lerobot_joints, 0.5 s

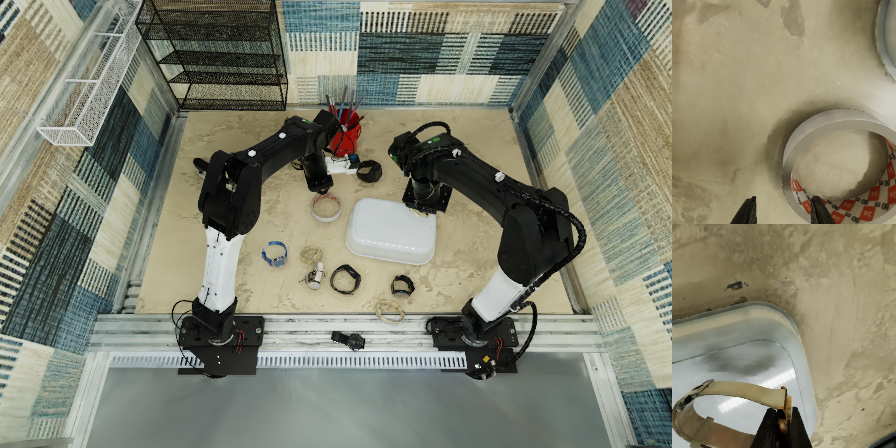R joints 30 95 77 -73 17 53, 277 -203 122, 11 -26 -96, -40 -89 20, 8. L joints -30 124 102 -60 3 45, 388 70 59, 8 -12 -99, -97 -26 -5, 30. Camera -180 25 892, 47 0 -88, 0 -100 0
{"right_j1.pos": 30.4, "right_j2.pos": 95.1, "right_j3.pos": 76.9, "right_j4.pos": -73.2, "right_j5.pos": 16.9, "right_j6.pos": 53.2, "right_grip.pos": 9, "left_j1.pos": -30.2, "left_j2.pos": 123.8, "left_j3.pos": 102.4, "left_j4.pos": -60.2, "left_j5.pos": 3.3, "left_j6.pos": 45.4, "left_grip.pos": 32}

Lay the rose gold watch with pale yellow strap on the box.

{"right_j1.pos": 29.6, "right_j2.pos": 95.1, "right_j3.pos": 76.8, "right_j4.pos": -72.7, "right_j5.pos": 18.4, "right_j6.pos": 52.5, "right_grip.pos": 0, "left_j1.pos": -30.2, "left_j2.pos": 123.8, "left_j3.pos": 102.4, "left_j4.pos": -60.2, "left_j5.pos": 3.3, "left_j6.pos": 45.4, "left_grip.pos": 33}
